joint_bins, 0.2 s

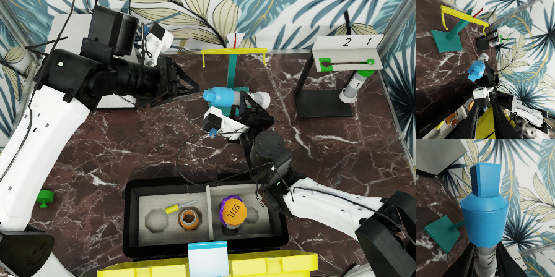R joints 38 93 42 51 26 -61, 412 -81 221, 98 21 -2, 11 -47 87, 31. L joints -25 102 114 -59 37 -37, 365 29 328, 23 -77 -60, -16 -64 76, 24. Camera -3 -2 843, 45 0 -89, -1 -100 0

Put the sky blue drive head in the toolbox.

133 133 126 140 140 127 41 126 131 129 131 126 122 62
